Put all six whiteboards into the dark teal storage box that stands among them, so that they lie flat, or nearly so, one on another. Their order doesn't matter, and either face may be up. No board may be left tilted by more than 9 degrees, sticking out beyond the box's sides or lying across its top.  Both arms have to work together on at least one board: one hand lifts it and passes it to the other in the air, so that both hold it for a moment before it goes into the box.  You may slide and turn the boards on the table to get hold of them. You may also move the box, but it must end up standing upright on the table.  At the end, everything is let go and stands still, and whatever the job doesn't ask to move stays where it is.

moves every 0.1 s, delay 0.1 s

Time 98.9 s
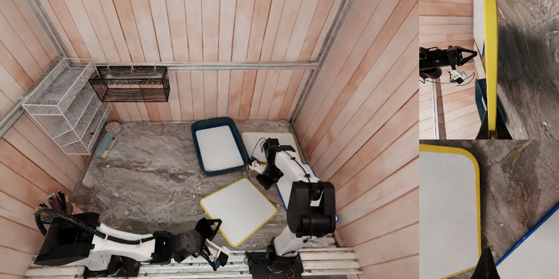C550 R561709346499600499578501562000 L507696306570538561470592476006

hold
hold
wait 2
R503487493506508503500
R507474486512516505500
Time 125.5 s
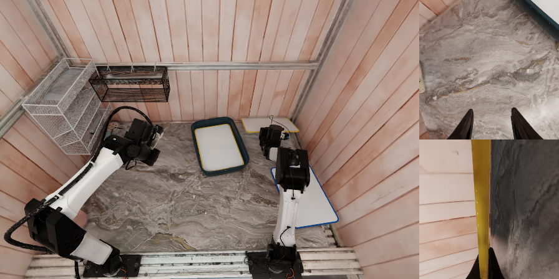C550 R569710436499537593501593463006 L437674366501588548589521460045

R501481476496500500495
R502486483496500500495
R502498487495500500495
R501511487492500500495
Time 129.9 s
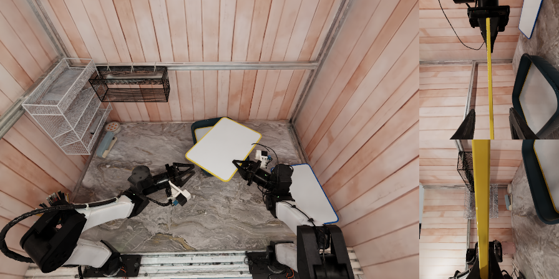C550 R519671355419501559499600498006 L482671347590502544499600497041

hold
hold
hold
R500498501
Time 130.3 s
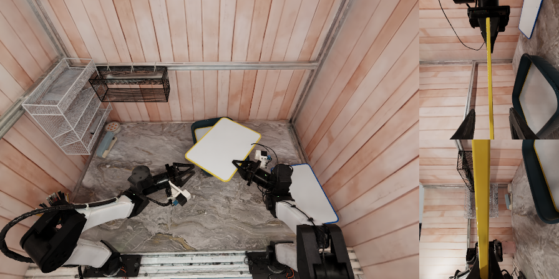C550 R518671355419501558499600498006 L482671347590502544499600497041

R500498501
hold
hold
hold
hold
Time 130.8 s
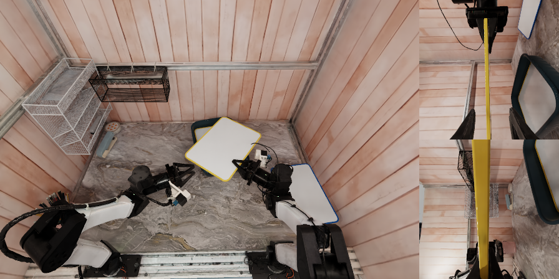C550 R518670355419500558499600498006 L482671347590503544498600497041

hold
L515499507
L529499513499500499500
L539500518499500499494
L538501520498499499494
L523500515499498499480
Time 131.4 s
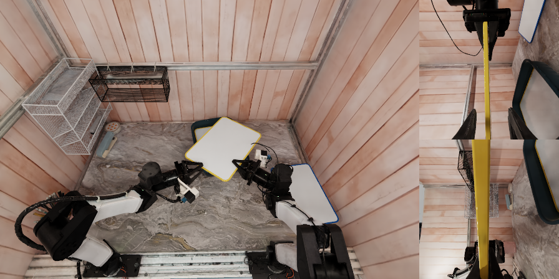C550 R518670355419500558499600498006 L492671350591504542498600496037

L510499510499497499483
L501501505498497499491
L499502503
L500502502
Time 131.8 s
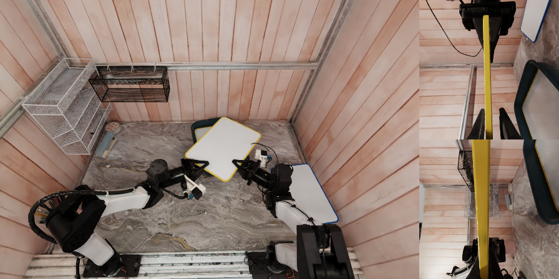C550 R518670355419500558499600498006 L496671353590503543498600497019

L500502502
L500502501499500500482
L500501501499500500482
L500502501499500500494
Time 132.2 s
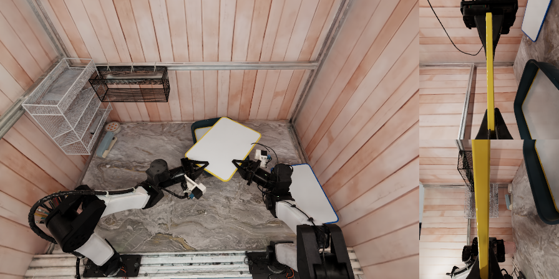C550 R518670355419501558499600498006 L496670353590503544499600496006

L500503500
L500503500
L500502500
L500502500
L500502501
L500502500
L500502500
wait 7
R500500500501500500523
R500499500501500500523
R500500500500500500518
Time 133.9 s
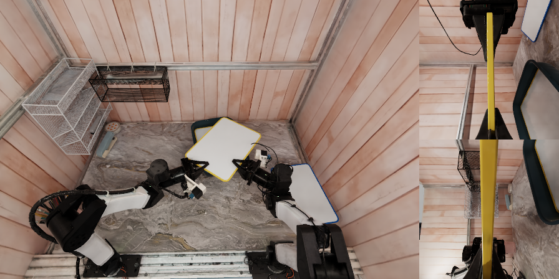C550 R518670355419500559499600499019 L496672353590504544499600494006

R500502499 L499495499
R500502499 L499495499
L499495499
R509502493499500500514 L500495499
R518502487499500500514 L500495499
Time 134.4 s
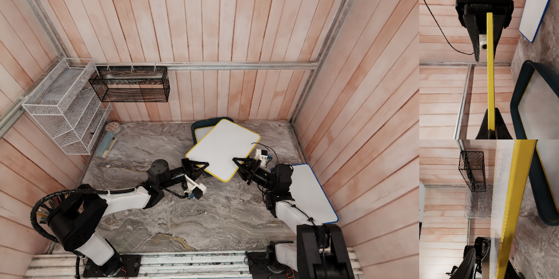C550 R518670355419500559499600499031 L496673353590505543498600493006

R530503476499499500511 L500494499
R540507469 L498494501
R539511492498509490500 L499500519498489501496
R532516516498517482500 L501505536493479503496
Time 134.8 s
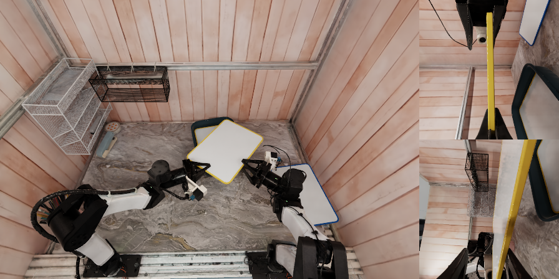C550 R529667350421498561501600504045 L497672352591504542498600494006

R527527531495521467500 L509507550490470504496
R531543536490526456500 L517501557491466502496
R533558520484522444500 L523500552492465501496
R536569503478518436500 L521501548493464500496
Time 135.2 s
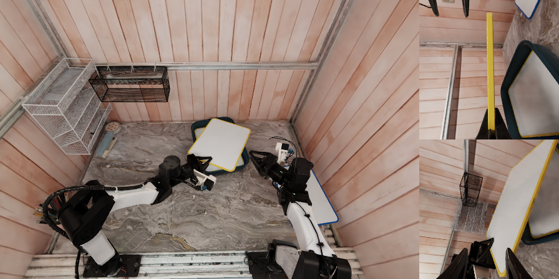C550 R536664360435512575530595511045 L500677365576516563493598483006

R539573480473509431500 L517503541494463500496
R541572462469501429500 L515503536496462499496
R542566447466493431500 L514501526498464498496
R542558437464488434500 L515501519500466496496
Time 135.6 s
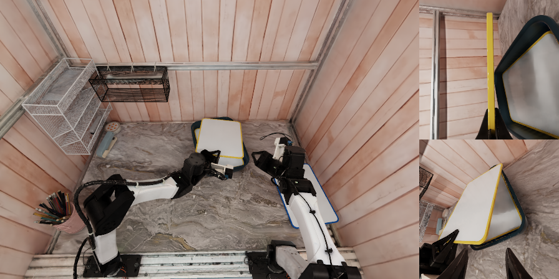C550 R544673361464551578579561497045 L509682376550525583494597475006

R539549437466486445500 L514503510501474495496
R535542439468487454500 L514505505502481494496
R527535452474491469500 L508502503502488494496
R517528463479494481500 L504495504502492494496
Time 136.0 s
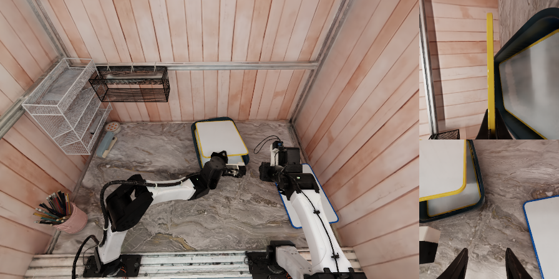C550 R554680349489577562599514499045 L514686378531526591498596473006

R512521473485497489500 L502488504503495493496
R508517479488499493500 L504484503504497492496
R506516482489500495500 L505484503504498492496
R505515483490500497500 L506485503503498493496
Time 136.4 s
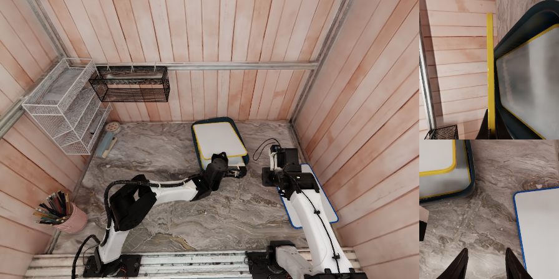C550 R557683345496582557600503502045 L513688378527527593498596473006

R503513485491500498500 L506485502503499493496
R502511488492500499500 L505489501503500494496
R502509491494501499500 L504495499502500497496
R501506495496501500500 L502500499
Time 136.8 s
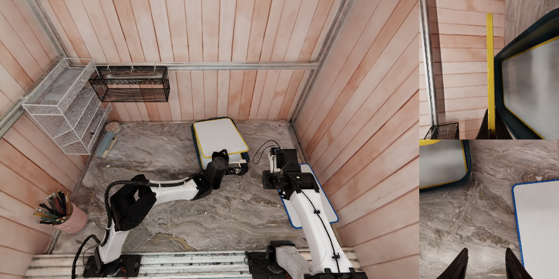C550 R557685342498586551600501503045 L514684379527523594504597475006

R500503498 L501503499
L500503500
hold
hold
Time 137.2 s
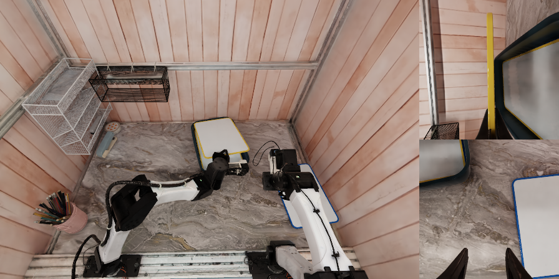C550 R558686341498587549600500502045 L515684379527522594505597476006

hold
L499519502500500499496
L497536505501500498496
L496546507
L494551507
L494537507
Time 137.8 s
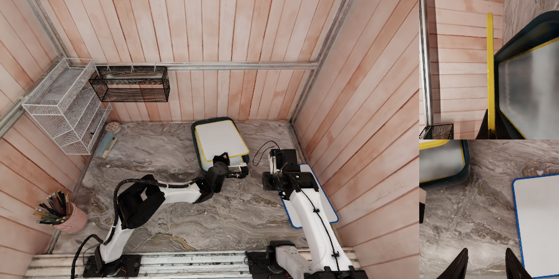C550 R558686341498587549600501502045 L516693380527521594506597477006

L494519508
L495504505498501496518
L496502501493501497518
L497508497477502494528
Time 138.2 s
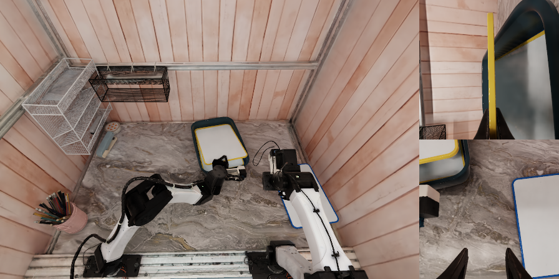C550 R558686341498587549600501502045 L515699381527521594507597477015

L498512495463503492514
L498515492454503491514
L495522487450503492507
L492524482454503494507
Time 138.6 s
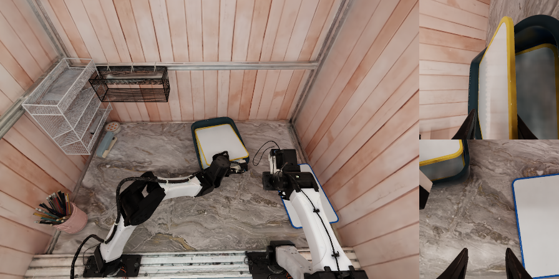C550 R558686341498587549600501502045 L518698383531540586517587454040

L490524477458503496500
L489519473467502499500
L491511472475502500500
L493491470482501501500
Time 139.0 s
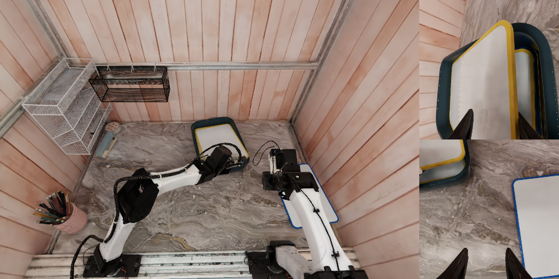C550 R558686341498587549600501502045 L518702380536563569521567429045

L494470469488501501500
L494467475492501501500
L495472480494501500500
L494485485495501501500
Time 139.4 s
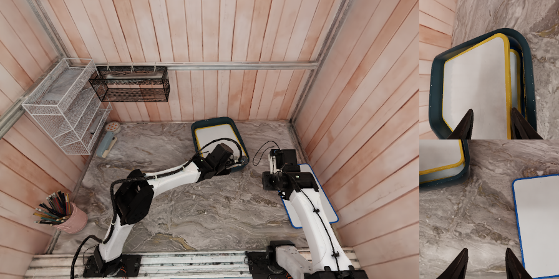C550 R558686341498587549600501502045 L518697376536567564522561424045

L490501488493501503500
L489508487492501505500
L489507487493501504500
L490505489494500504500
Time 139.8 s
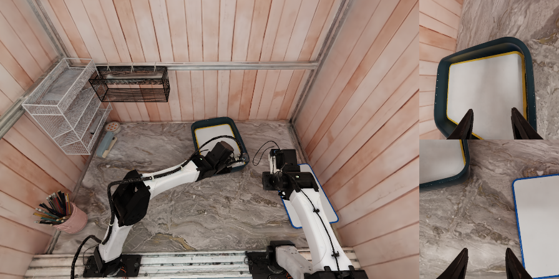C550 R558686341498587549600501502045 L518694375537568564522560423045

L492502492496500503500
L494503494497500502500
L496505496
L498506498
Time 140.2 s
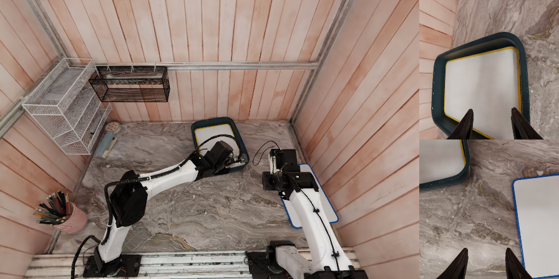C550 R558686341498587549600501502045 L516694373536570562521558421045

L499505499
L500503500
L500502501
L500502501
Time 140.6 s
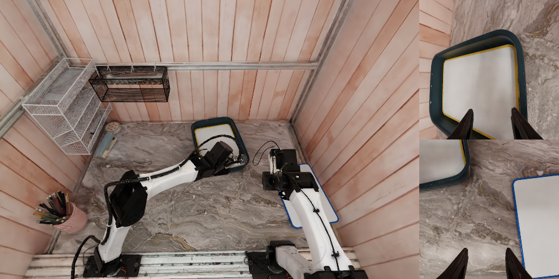C550 R558686341498587549600501502045 L516695372535571561521557421045

hold
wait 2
R512511500496499496500 L487497499
R523522500491499493500 L473494498499498499500
R539542500481498485500 L451487495497491496500
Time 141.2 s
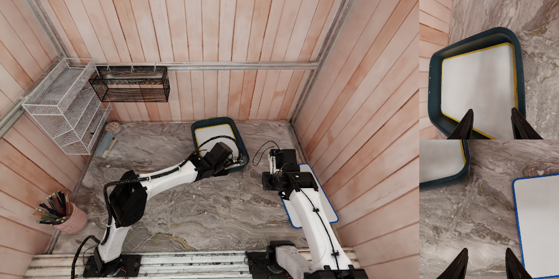C550 R558687341499588547600500502045 L514696371534573560520557420045

R550555501473496479500 L437475499496484492500
R553563500469495475505 L425470500495477488500
R554565499469494473505 L421472499493473487500
R544554498478494478500 L418480494491471488500
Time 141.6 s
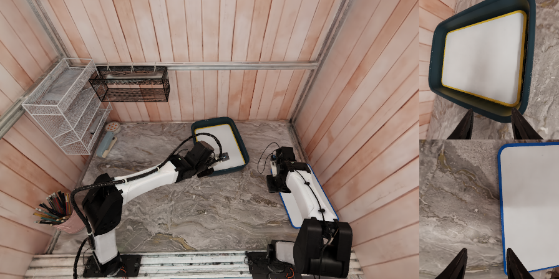C550 R571706341514597519599485506048 L494690369529574561535551422045

R535543499486495482500 L417487492488471489500
R524522500494497488500 L416491490487470489500
R516509502498498492500 L415493489486470489500
R511503501499499495500 L418495487485470489500
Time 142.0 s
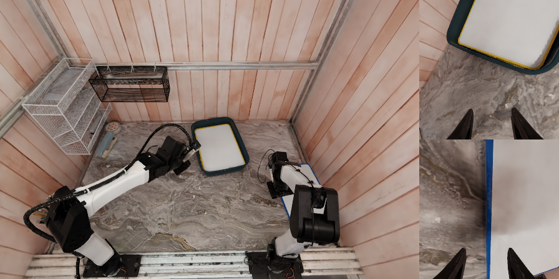C550 R579720340527596505595472514049 L467682368520575563564539434045

R508505498499500497500 L423496486485472489500
R507508495497500497500 L437501486486477491500
R506509494497500498500 L450505486487482493500
R506509494497500498500 L472509487490490496500
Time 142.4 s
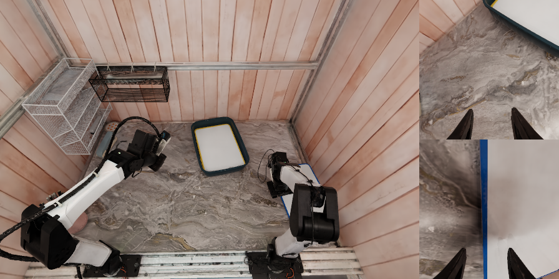C550 R580721342529595507594470514049 L443678367510579560585524453045

R506508494497500498500 L488510490493496498500
R506507494497500498500 L497508493495499500500
R506507494497500498500 L499505496496500500500
R506506495497501498500 L498504497
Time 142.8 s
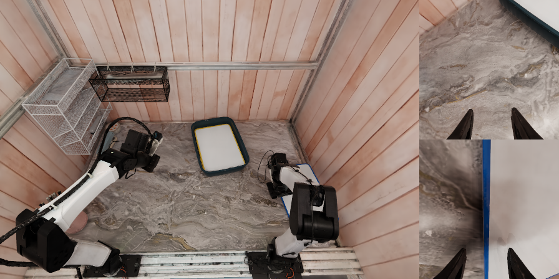C550 R580722342529595507594470515049 L438679365509582556588519457045

R506506494497501498500 L499503498
R506506494497501498500 L498502499
R506506494497501498500
R506506494497501498500
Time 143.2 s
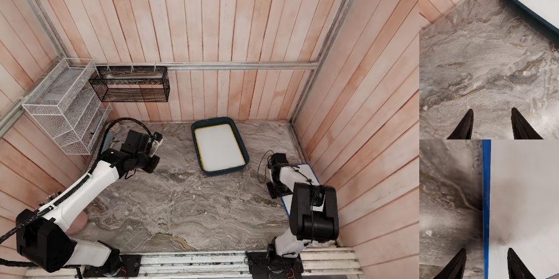C550 R580722342529595507594470515049 L438680363509583554588518456045

R506506495497501498500
R506506494497501498500 L501499502
R506506495497501498500 L501499502
R506506495497501498500 L501499502
R506506495497501498500 L501499502
R506506495497501498500 L501499502
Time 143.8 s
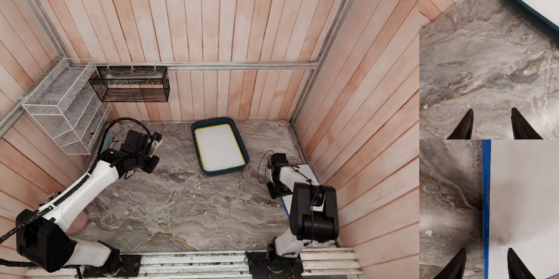C550 R580722342529595507594470515049 L438680363509584554588518457045

R506506494497501498500
R506506495497501498500
R506506495497501498500
R506506495497501498500
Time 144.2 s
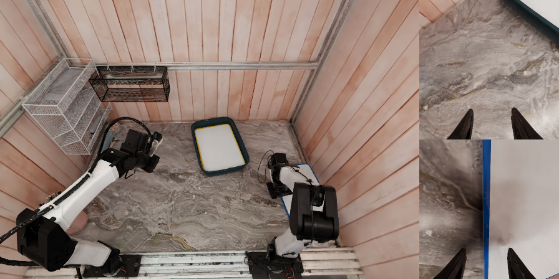C550 R580722342529595507594470515049 L438680364509584554588518457045

R503502496497502498500
R501498498497502498500
R507498498497501498500
R515498498497501498500
R523498499497500498500
R529498501497500498500
R527498507497503498500
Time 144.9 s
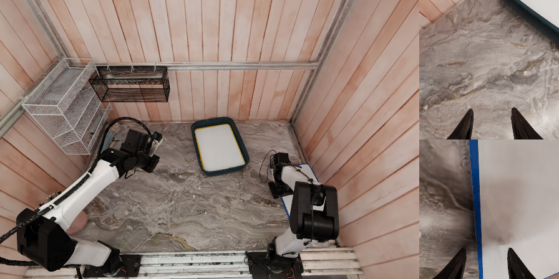C550 R583722342529595506594470514049 L438680364509584554588518457045

R522498513497506499500
R517498515498508499500
R500500500500500500500
R500500500500500500500
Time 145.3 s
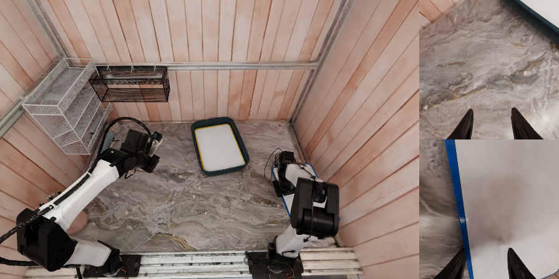C550 R587722344529595505595470512049 L438680364509584554588518457045

R494500488
R496501489
R504501492494504500500
R513502497491509500500
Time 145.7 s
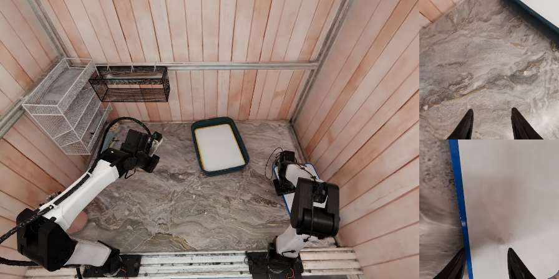C550 R588722345531595508594469510049 L438680364509584554588518457045

R513502499491510500500
R512502500493509500500
R511502496496507499500
R511502494496505499500
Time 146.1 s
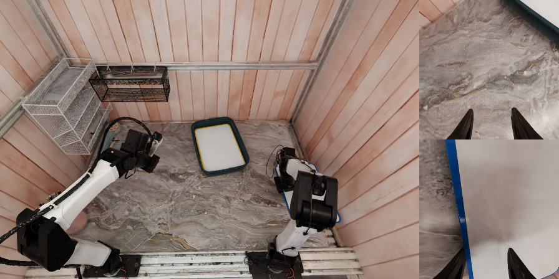C550 R589722347530595502595470507049 L438680364509584554588518457045

R511504494497504499500
R512505494496504499500
R511506494496503499500
R511507494496503499500
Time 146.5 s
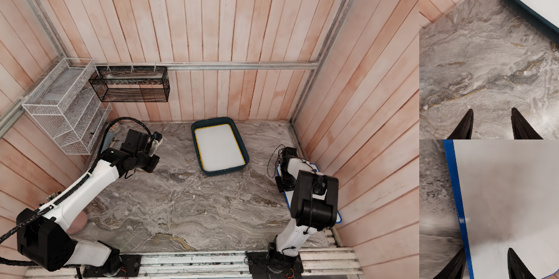C550 R591722347529596501595471505049 L438680364509584554588518457045

R510506493496502499500
R509507493496502499500
R508507493496502498500
R508506493496502498500
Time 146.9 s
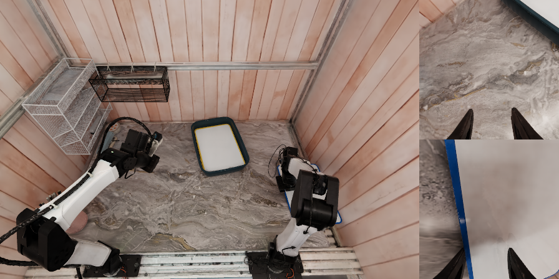C550 R591722347529596501596471504049 L438680364509584554588518457045

R508506493496502498500
R508506493496502498500
R508506493496502498500
R508507493496502498500
R508506493496502498500
R508506493496502498500
R508506493496502498500
R508506493496502498500
R508507493496502498500
R507503492495502499500
R507499491495502499500
R513494492495502496500
R519488493495502493500
R518484493496502486500
R516481494496501480500
R515479494497501473500
R516477493498502468500
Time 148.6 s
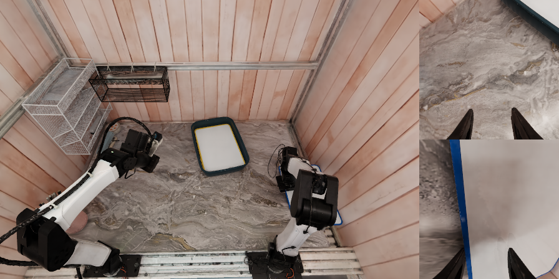C550 R592722347535594500594465505049 L438680364509584554588518457045

R515476493499503467500
R515474493500504467500
R515474494501504466500
R515474495502504466500
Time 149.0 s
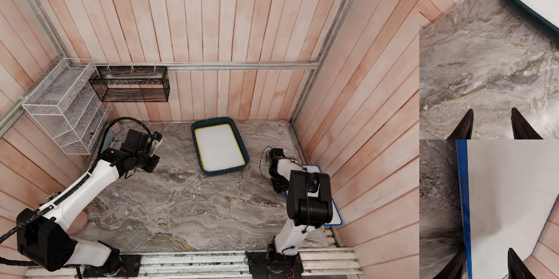C550 R591719346556583500583444508049 L438680364509584554588518457045

R515478498503504466495
R515482500505504467495
R516491497502503469487
R518498493500503472490
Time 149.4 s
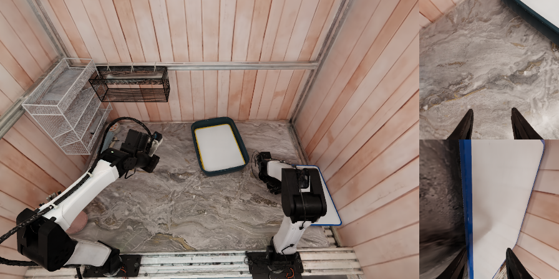C550 R591718347574567502567426508043 L438680364509584554588518457045

R516494494500502476477
R510487497502502480482
R505480501503501481472
R502478501502500481481
